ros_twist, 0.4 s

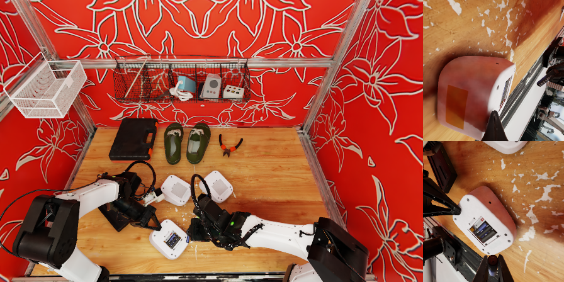R 166 24 90, 17 62 -76, 16 -78 -60, 9. L 192 146 67, -27 -66 -70, -25 -65 71, 0. Camera -110 -45 873, 67 0 -75, 0 -100 0

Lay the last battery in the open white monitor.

right_twist: {linear: {x: -0.001, y: 0.059, z: -0.005}, angular: {x: -0.15, y: 0.53, z: -0.44}}
right_gripper: {position: 0.000}
left_twist: {linear: {x: 0.000, y: 0.000, z: 0.000}, angular: {x: 0.00, y: 0.00, z: 0.00}}
left_gripper: {position: 0.000}
